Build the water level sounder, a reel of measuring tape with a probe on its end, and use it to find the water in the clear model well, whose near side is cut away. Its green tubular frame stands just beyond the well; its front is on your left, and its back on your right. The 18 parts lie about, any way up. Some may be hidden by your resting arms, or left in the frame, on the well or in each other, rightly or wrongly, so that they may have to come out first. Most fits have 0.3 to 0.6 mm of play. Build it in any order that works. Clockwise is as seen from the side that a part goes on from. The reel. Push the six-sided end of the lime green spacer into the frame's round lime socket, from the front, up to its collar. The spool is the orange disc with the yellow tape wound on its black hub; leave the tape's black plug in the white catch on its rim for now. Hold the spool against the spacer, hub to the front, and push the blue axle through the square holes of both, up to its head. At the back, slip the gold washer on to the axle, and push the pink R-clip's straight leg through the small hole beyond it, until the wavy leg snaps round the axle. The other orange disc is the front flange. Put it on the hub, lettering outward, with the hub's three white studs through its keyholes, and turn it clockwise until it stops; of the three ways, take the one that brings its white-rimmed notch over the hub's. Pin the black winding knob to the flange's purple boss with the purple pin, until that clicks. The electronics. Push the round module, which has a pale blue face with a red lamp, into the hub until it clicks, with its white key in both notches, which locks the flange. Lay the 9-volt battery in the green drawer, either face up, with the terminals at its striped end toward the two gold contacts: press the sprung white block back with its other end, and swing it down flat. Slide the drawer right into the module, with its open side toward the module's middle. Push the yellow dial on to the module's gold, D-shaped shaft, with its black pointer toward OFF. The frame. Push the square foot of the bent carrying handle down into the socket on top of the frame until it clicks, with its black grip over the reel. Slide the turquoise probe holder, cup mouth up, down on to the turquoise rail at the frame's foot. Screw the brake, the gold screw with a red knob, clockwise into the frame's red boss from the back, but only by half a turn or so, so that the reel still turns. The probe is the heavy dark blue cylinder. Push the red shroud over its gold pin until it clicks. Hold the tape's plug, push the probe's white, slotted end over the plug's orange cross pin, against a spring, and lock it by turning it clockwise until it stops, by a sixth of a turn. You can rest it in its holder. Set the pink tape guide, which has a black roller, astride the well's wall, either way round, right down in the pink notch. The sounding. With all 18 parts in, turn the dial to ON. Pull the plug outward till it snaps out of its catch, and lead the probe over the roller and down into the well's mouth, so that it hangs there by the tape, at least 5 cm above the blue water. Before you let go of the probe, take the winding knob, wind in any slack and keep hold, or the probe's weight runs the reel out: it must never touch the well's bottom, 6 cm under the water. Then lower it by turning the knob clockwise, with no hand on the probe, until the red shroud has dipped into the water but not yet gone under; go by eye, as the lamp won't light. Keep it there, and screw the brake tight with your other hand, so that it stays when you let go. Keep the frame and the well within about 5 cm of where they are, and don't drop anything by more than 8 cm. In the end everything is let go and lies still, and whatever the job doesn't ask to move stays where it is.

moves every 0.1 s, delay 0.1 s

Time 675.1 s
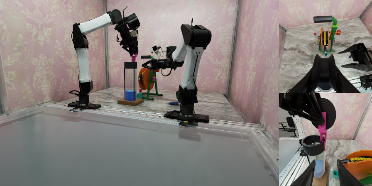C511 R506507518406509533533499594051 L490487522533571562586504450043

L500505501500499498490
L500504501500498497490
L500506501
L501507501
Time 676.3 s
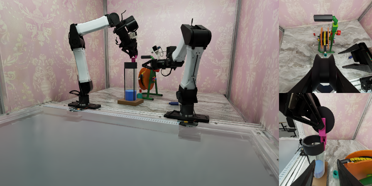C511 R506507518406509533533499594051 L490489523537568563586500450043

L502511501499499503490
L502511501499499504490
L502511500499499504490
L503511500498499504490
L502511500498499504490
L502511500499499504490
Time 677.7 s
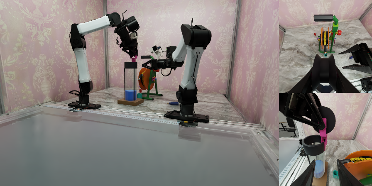C511 R506507518406509533533499594051 L490489523535569564587502451043

L502518499497504504490
L502517499497505504490
L502518499496505506490
L503517499496503507490
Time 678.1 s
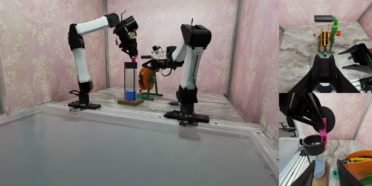C511 R506507518406509533533499594051 L490489523537567564587499450043

L503518498496501508490
L503518497496501508490
L502517497496502508490
L501516497496502507490
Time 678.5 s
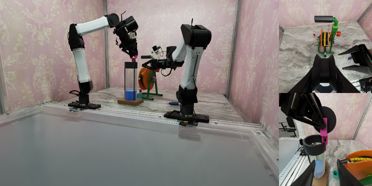C511 R506507518406509533533499594051 L490489524537567564587499451043

L501517496496502507490
L502518496496502507490
L502518496496502508490
L502518496496502508490
L502517496496502507490
L502517496496502507490
L501518496496502507490
L502517496496502507490
L501517496496502508490
L502517496496502508490
L501515497496502507490
L501512497496502507490
L501510497495501507490
L501507497495501507490
L501505497495501506490
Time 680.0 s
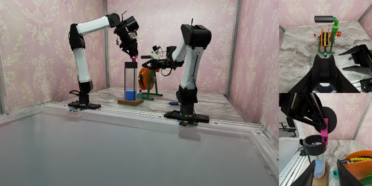C511 R506507518406509533533499594051 L490489524536568564587500451043

L500502498496501504490
L500505499497501504490
L501508499497501503490
L501508500498501503490
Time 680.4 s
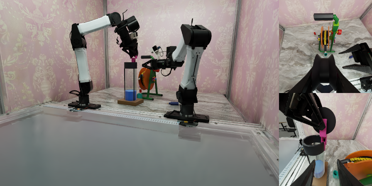C511 R506507518406509533533499594051 L490490523534570562587502451043

L501511500498501503490
L501514500498501503490
L501513500498501503490
L502513500498501504490
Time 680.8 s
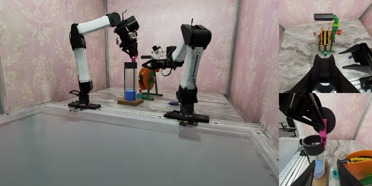C511 R506507518406509533533499594051 L490490523535570563587500451043

L502513500497501505490
L502513500497501505490
L502513500497501505490
L502513499497501505490
L502513500497501505490
L502513500498501505490
L502513499497501505490
L502513500497501505490
L502513500497501505490
L502513499497501505490
L502513499497501505490
L502513500498501505490
L502513500498501505490
L502513500497501505490
L502509500498501504490
L501505500499500502490
L501502500
L501500500500500501490
L501500500500500501514
L501500500500500501505
hold
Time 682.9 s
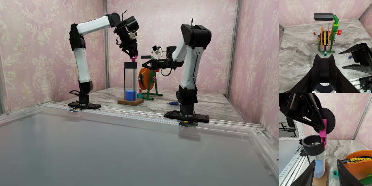C511 R506507518406509533533499594051 L490490523535570563587500451047

L499498501
L498495501
L498495500
L498495500
L498497500
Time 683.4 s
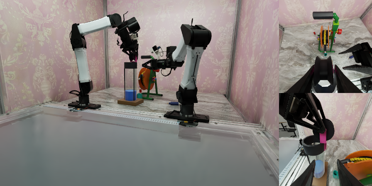C511 R506507518406509533533499594051 L491491523534570563587502451048

L498499500
L499502500
L499505500
L499504500
hold
